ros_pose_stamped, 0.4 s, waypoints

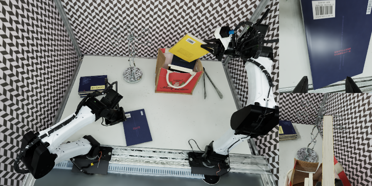R 406 -212 418, 44 88 -20, 86 -35 37, 12. L 156 160 107, 16 -34 -92, 22 -90 37, 38. Camera -170 45 867, 55 3 -83, 6 -100 0
right_pose: {position: {x: 0.4062, y: -0.2122, z: 0.4181}, orientation: {x: -0.569, y: -0.526, z: -0.591, w: 0.224}}
right_gripper: {position: 0.0117}
left_pose: {position: {x: 0.1556, y: 0.1596, z: 0.1068}, orientation: {x: 0.973, y: 0.126, z: 0.060, w: 0.185}}
left_gripper: {position: 0.0385}

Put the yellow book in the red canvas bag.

right_pose: {position: {x: 0.4322, y: -0.2000, z: 0.3402}, orientation: {x: -0.623, y: -0.530, z: -0.533, w: 0.218}}
right_gripper: {position: 0.0000}
left_pose: {position: {x: 0.1348, y: 0.1755, z: 0.0870}, orientation: {x: 0.982, y: 0.133, z: 0.017, w: 0.135}}
left_gripper: {position: 0.0373}
